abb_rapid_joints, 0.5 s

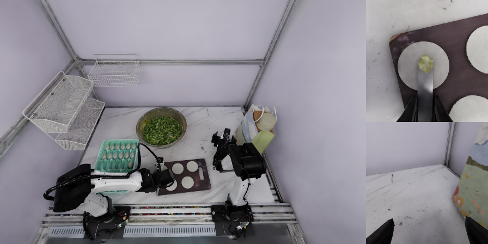R joints 6 105 24 68 25 4, 412 -328 83, 92 -33 -19, -33 -94 2, 93. L joints -69 88 44 -32 -25 -58, 168 61 27, 47 -6 -88, -14 -99 -1, 20. Camera -131 -60 876, 64 -1 -77, -1 -100 0
T_ROB_R: MoveAbsJ [5.7,104.9,24.5,68.4,25.3,4.0], vmax, fine, tool0;
T_ROB_R: g_MoveTo 92.6;
T_ROB_L: MoveAbsJ [-68.5,87.9,44.0,-31.8,-25.5,-57.7], vmax, fine, tool0;
T_ROB_L: g_MoveTo 19.6;

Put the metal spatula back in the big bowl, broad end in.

T_ROB_L: MoveAbsJ [-68.6,87.4,44.8,-34.3,-24.4,-58.2], vmax, fine, tool0;
T_ROB_L: g_MoveTo 14.8;
